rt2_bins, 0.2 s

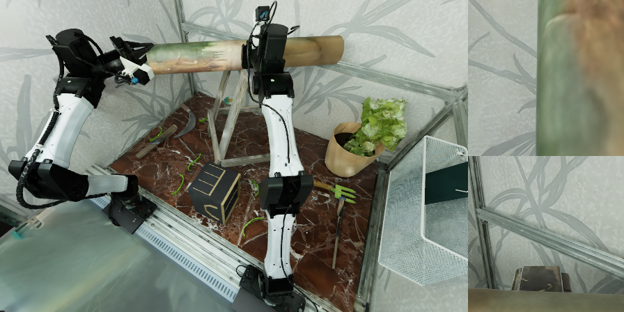R 483 49 506, 76 64 -1, 64 -76 0, 20. L 307 309 501, 93 -37 9, 14 14 -98, 12. Camera -117 -236 782, 54 32 -78, 51 -86 0

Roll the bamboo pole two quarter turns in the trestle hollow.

0 125 126 125 123 132 127 200 122 124 127 148 103 127 255
